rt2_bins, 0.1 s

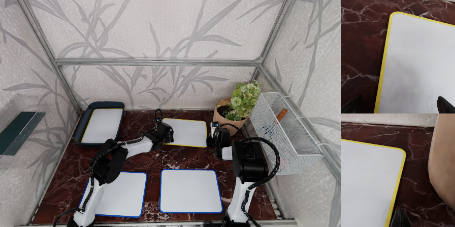R 493 -312 38, 84 10 -53, 12 -99 0, 0. L 495 -23 39, 72 -16 -68, -2 -98 21, 84. Camera -121 -34 888, 69 -3 -73, -2 -100 2

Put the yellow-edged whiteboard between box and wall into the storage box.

0 128 128 128 128 128 128 255 128 128 128 128 128 128 19
